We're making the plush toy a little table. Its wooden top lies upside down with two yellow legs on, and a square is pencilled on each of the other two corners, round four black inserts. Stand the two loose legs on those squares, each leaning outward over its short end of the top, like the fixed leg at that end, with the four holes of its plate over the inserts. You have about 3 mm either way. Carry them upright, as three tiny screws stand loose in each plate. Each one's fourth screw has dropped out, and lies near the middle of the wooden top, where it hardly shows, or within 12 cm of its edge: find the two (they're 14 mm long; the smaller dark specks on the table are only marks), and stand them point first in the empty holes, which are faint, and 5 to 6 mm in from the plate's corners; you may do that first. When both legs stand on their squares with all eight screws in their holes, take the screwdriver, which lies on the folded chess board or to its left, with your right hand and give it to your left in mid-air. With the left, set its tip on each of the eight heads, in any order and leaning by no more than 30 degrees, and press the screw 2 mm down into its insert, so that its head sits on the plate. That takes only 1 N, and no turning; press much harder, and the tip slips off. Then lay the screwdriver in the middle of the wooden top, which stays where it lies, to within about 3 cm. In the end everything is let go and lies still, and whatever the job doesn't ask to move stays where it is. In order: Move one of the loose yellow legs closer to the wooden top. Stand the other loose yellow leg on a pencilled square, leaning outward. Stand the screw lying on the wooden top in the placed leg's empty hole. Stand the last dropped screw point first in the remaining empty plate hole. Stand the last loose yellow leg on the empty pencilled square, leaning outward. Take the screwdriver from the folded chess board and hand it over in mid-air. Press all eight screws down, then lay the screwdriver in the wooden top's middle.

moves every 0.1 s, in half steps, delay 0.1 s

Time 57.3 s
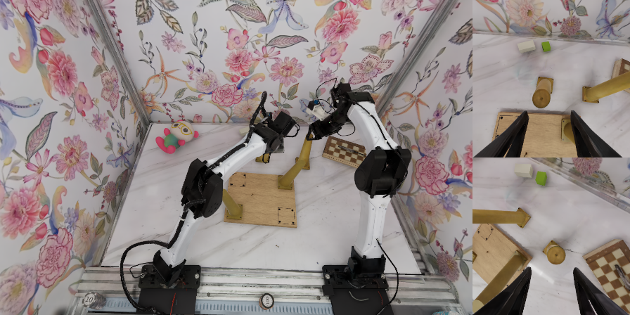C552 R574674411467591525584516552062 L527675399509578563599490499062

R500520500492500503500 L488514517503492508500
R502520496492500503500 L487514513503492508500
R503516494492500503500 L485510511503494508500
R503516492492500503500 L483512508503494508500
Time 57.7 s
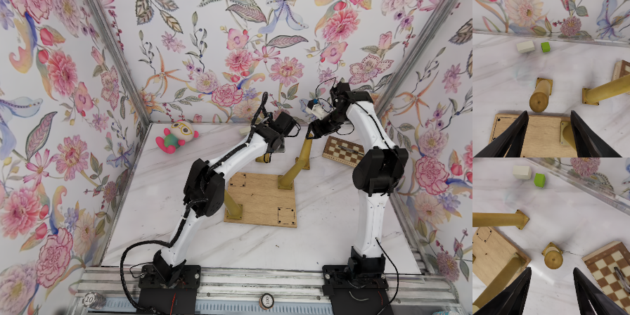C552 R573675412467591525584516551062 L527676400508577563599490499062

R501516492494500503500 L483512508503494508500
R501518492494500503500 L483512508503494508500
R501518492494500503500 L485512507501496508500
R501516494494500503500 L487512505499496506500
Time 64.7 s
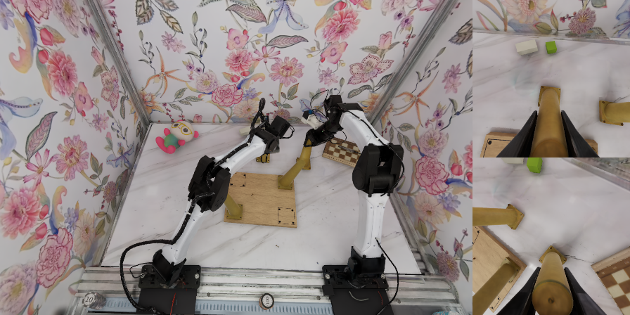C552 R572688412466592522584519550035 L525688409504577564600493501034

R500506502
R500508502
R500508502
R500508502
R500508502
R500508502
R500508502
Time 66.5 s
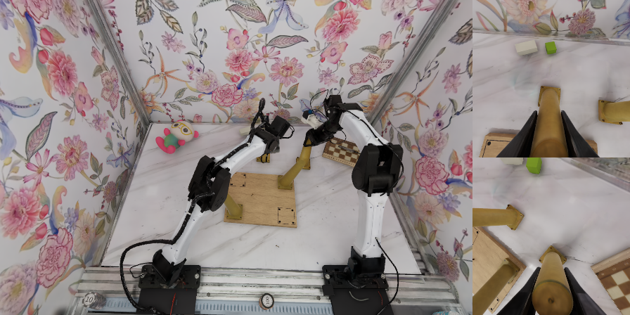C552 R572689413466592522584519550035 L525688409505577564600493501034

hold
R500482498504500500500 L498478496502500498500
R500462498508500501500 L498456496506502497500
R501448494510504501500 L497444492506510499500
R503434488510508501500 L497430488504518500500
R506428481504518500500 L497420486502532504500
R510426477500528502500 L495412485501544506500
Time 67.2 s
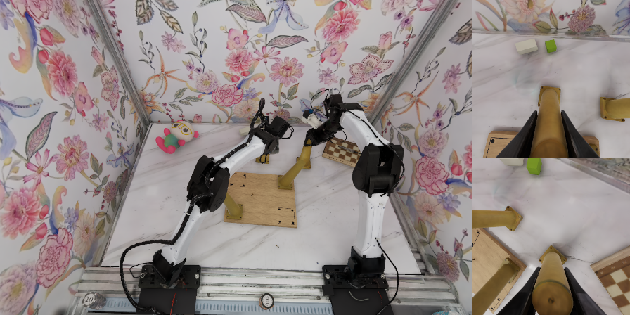C552 R572687413467591523585518549035 L524687408505578562600495498034

R513430471496538502500 L491400487506552503500
R515430469496544502500 L489392487508558499500
R517430470500546502500 L489390485513560493500
R518434466504548500500 L494392483515562489500
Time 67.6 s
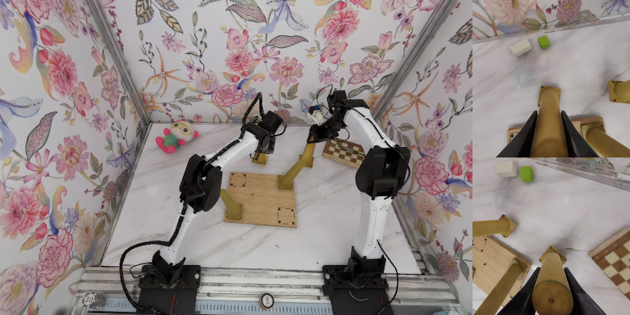C552 R575680410472592527593519532035 L520682405516582555596499474034

R518444464506548501500 L492402479515562488500
R517452468508548501500 L492408477518562486500
R519458472510548501500 L488412477518562486500
R519464472512548501500 L487416473518564486500
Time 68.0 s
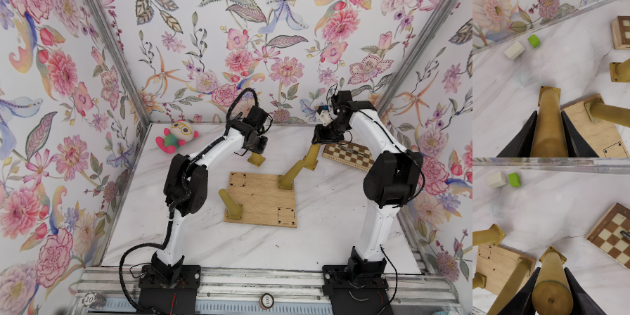C552 R578676403479593531598519511035 L513678399530583547587497451034

R521470470512548499500 L489416475518564484500
R521472470512548499500 L487422471518564484500
R521474474512548499500 L487428467518564486500
R521478476512550499500 L484434458516566486500
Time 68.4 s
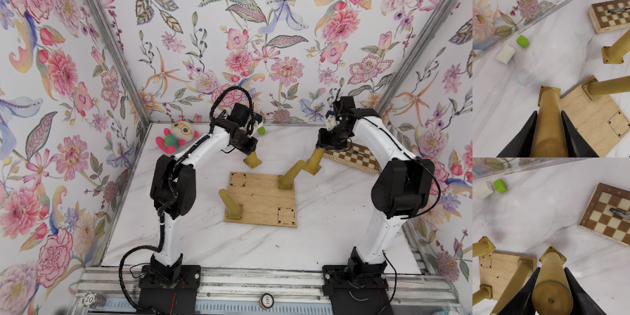C552 R580676397485593534598518493035 L508675397542582539574494433034

R521484474512550499500 L482442456515566488500
R521488472512550499500 L479446452516566486500
R523490470512550501500 L479456452516564486500
R525492470514550499500 L477462449516564486500
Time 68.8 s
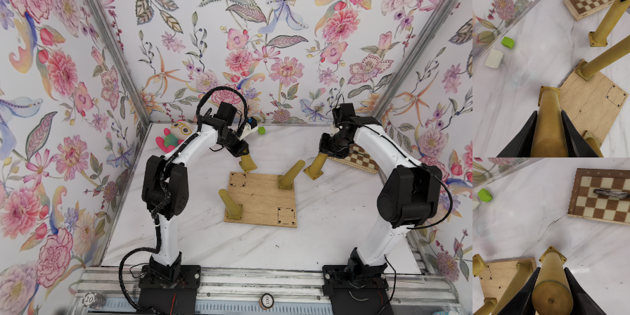C552 R583679391494593536594517472035 L502675392552581526554492416034

R523496470514550499500 L479470450516566486500
R521498470514548497500 L481476450516564486500
R514490483514538499500 L494472459516550486500
R513490487512532497500 L498480466514544485500
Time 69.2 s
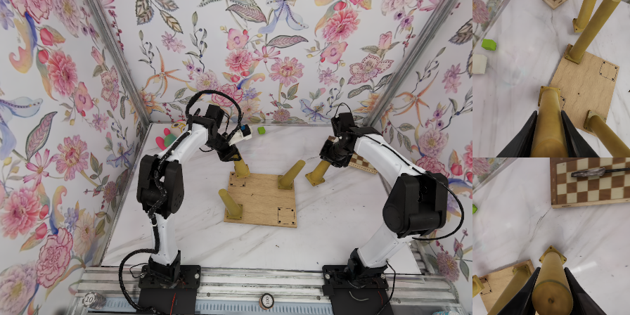C552 R585683384502593536586516452035 L495678386558580513531493405034

R511488489512528497500 L499482472512538485500
R510492485510526497500 L496484478510534485500
R508490485508522497500 L496486483508528485500
R505486488510518497500 L499492486503522486500
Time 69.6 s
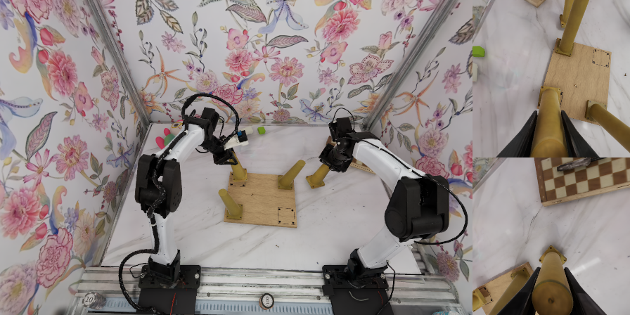C552 R586685381507593536580516443035 L492679383561579506516495401034

R505486490509514495500 L503496488501518486500
R503486490509510495500 L503498490499514486500
R503486490509510495500 L503496492499512486500
R503488488508510497500 L503494494499512488500
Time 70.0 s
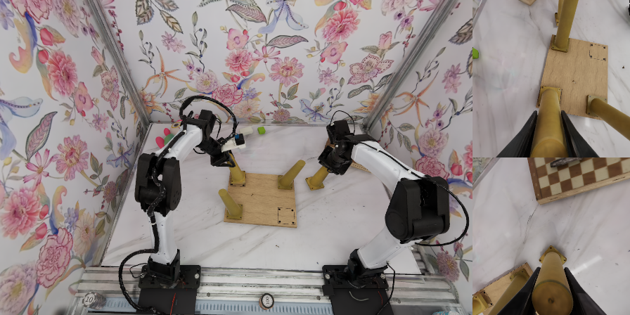C552 R585686380509593535578516439035 L490681382562578502510495401034

R505484490508508497500 L507490495499510488500
R506480497508506497500 L511486495499508488500
R506478501509506495500 L512478497501508486500
R506478501509506495500 L512476497501506486500
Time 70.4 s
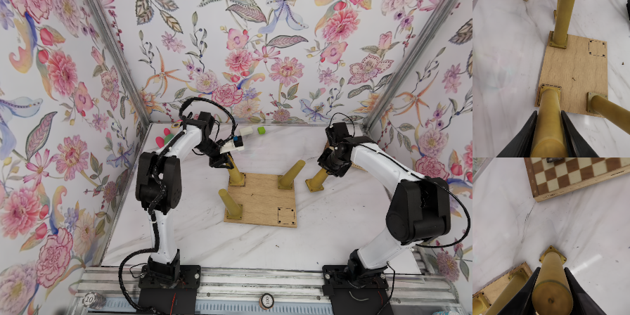C552 R585687378510593535577515438035 L489684382562579500508494401034

R506478501509504495500 L512476499501506486500
R506480501508504497500 L512476499501504486500
R506482501508504497500 L512478501501504488500
R504488500504502498500 L510480503503504492500
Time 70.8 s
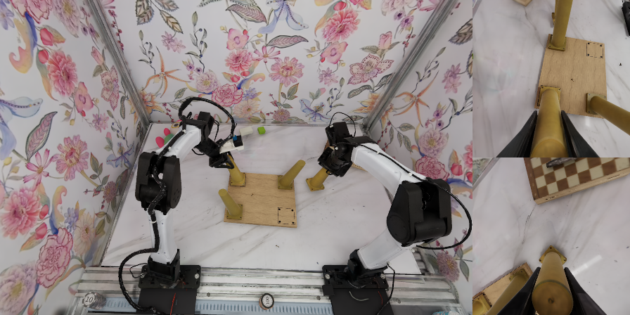C552 R585685378511592537576516437035 L490683381564577499506494400034

L506484503503502494500
L504490504
hold
hold
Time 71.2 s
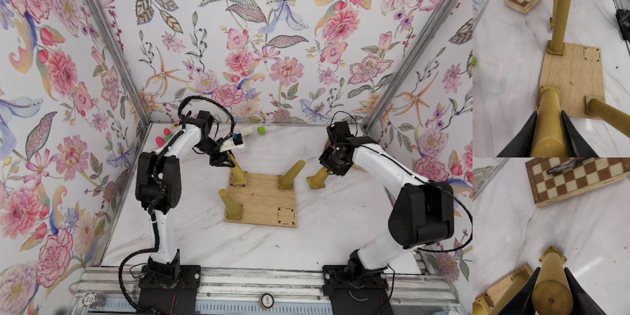C552 R586684378512592538576517437035 L491681382567574499505494400034

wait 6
R500508500
R500512500496500500500
R500516500
R500520498494500499500
R500524498492500499500
R500526498492500499500
R500526498492500499500
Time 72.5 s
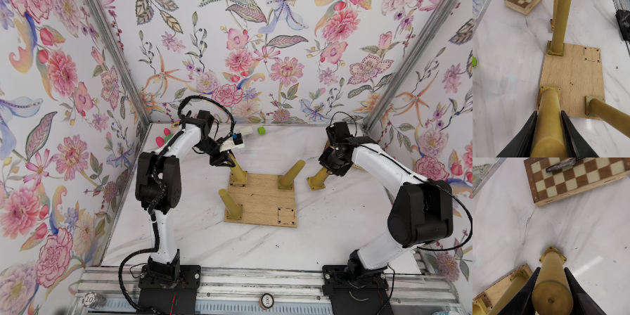C552 R586685378512592537576516437035 L491680382567574499505494400034

R500526498492500499500
R500526498492500499500
R500526498492500499500
R500526498492500499500
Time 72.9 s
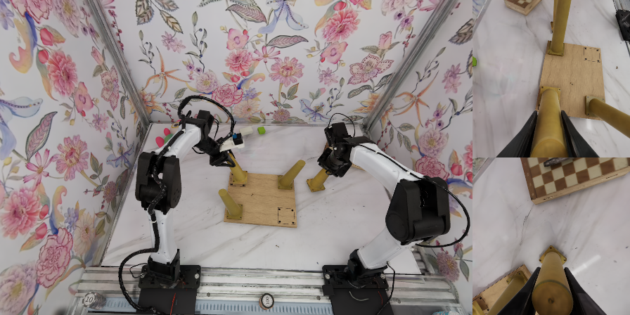C552 R586688378513593534576513436035 L491680382567574499505494400034

R500524498492500499500
R500500500500500500500
hold
hold
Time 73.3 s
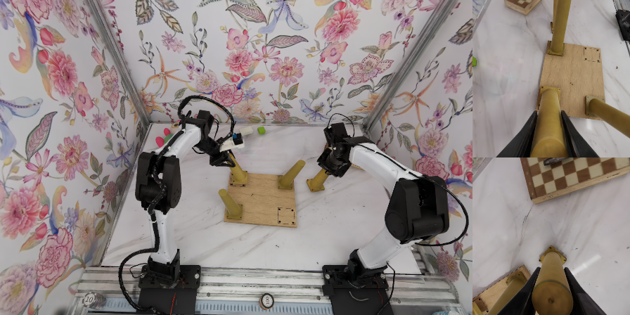C552 R586688379513593535576514436035 L491680382567574499505494400034

hold
R500502500500500500522
R500502500500500500522
R500502500500500500514
hold
